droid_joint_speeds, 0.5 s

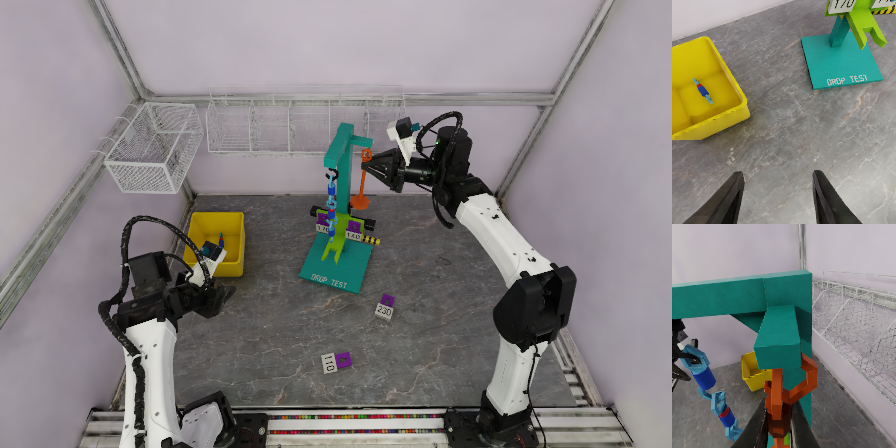R joints 16 112 110 -7 -57 -2, 474 -27 391, 30 95 -8, 95 -31 -10, 16. L joints 22 57 53 -51 32 39, 265 315 204, 64 -31 -70, -45 -89 -2, 53. Camera -102 56 877, 63 -1 -77, -1 -100 1

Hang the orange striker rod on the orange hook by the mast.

[-0.02, 0.07, 0.07, -0.05, -0.06, -0.20, 1.00, 0.00, 0.00, 0.00, 0.00, 0.00, 0.00, 0.44]
